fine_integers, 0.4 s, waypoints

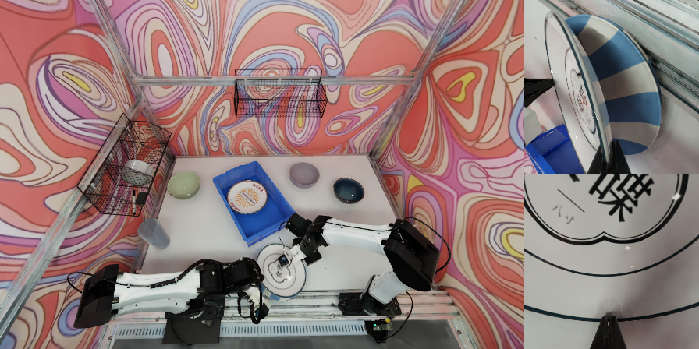R 158 -84 34, -4 12 -99, 90 43 1, 0. L 78 74 73, 28 -54 -80, -34 72 -60, 5. Camera -128 66 890, 64 0 -77, -1 -100 -1
15811,-8420,3355,-16246,-25728,-1199,0,7838,7430,7261,-6251,27601,-9216,532

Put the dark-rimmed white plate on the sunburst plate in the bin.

15938,-9521,5709,-16280,-25632,-1013,0,7911,7068,7709,-6239,27481,-9500,0
